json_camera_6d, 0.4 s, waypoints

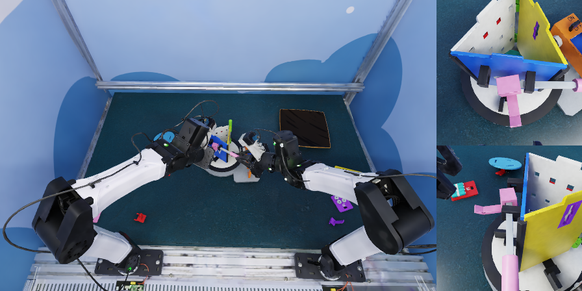R 76 41 839, -77 -9 63, 50 -70 51, 11. L -40 20 814, 33 -3 94, 87 39 -29, 28. Camera 847, 0 -57 -82
{"right": {"position": [0.076, 0.041, 0.839], "rotation": [-0.395, -0.710, -0.583, 0.499, -0.698, 0.513], "gripper": 0.011}, "left": {"position": [-0.040, 0.020, 0.814], "rotation": [0.363, -0.918, -0.158, 0.871, 0.395, -0.292], "gripper": 0.028}}

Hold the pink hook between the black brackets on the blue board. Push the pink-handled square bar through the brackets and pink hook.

{"right": {"position": [0.076, 0.041, 0.839], "rotation": [-0.395, -0.710, -0.583, 0.499, -0.699, 0.513], "gripper": 0.000}, "left": {"position": [-0.038, 0.018, 0.813], "rotation": [0.359, -0.919, -0.161, 0.872, 0.392, -0.294], "gripper": 0.028}}
